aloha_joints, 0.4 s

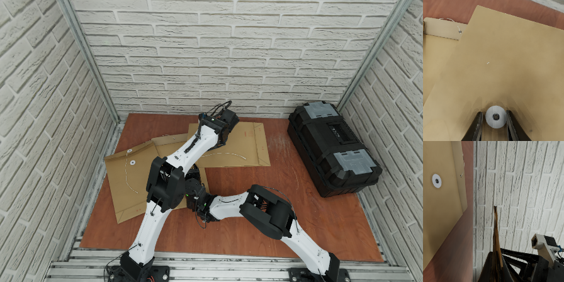R joints 63 139 86 51 53 -92, 393 156 117, 99 16 -3, 2 8 100, 4. L joints -33 133 129 -68 -30 -53, 476 89 136, 49 27 -83, 42 -91 -4, 28. Camera -120 70 889, 63 0 -78, 1 -100 1
[-0.582, 2.329, 2.244, -1.184, -0.515, -0.922, 0.30, 1.097, 2.432, 1.508, 0.885, 0.919, -1.607, 0.05]

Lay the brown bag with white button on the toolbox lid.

[-0.562, 2.226, 2.215, -1.194, -0.457, -0.815, 0.39, 1.080, 2.394, 1.465, 0.910, 0.920, -1.585, 0.00]
